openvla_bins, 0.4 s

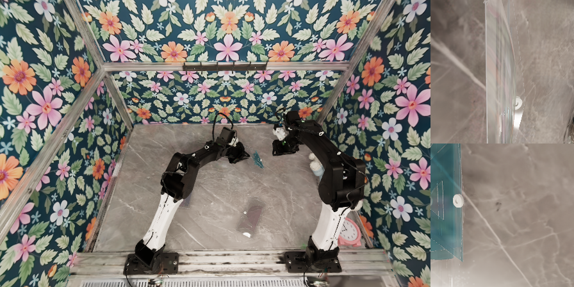R 299 45 938, -13 43 89, 97 -12 20, 41. L 163 65 1004, 80 25 55, 57 -61 -55, 9. Camera 902, -1 -62 -78

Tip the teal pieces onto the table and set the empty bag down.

127 128 128 128 127 128 111 117 128 124 128 128 128 9
